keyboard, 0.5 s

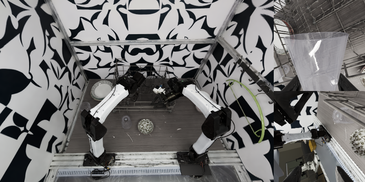R 108 623 384, -86 43 -29, 40 90 14, 50. L -54 634 475, -13 88 45, 87 32 -38, 56. Camera 888, 0 78 63, 100 0 0

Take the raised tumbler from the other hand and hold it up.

L> d9 r6 s59 k2 e8 l5 x6
